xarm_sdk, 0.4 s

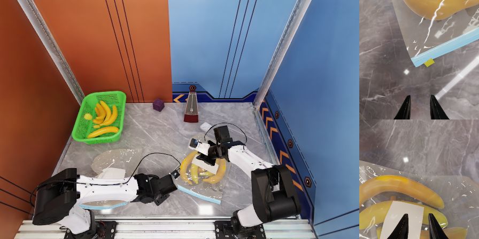R 309 -158 91, 30 56 -77, 94 -31 14, 27. L 161 26 47, 41 -11 -90, -74 -63 -25, 26. Camera -132 -63 880, 65 0 -76, 0 -100 0
right.set_servo_cartesian([308.6, -157.8, 90.5, 169.6, -38.1, 78.3])
right.set_gripper_position(248)
left.set_servo_cartesian([161.3, 25.6, 46.9, -164.3, -20.0, -55.0])
left.set_gripper_position(238)

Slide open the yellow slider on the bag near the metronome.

right.set_servo_cartesian([298.1, -192.8, 131.2, 152.9, -37.5, 89.4])
right.set_gripper_position(256)
left.set_servo_cartesian([156.8, 10.4, 86.4, -153.2, -21.4, -80.9])
left.set_gripper_position(236)
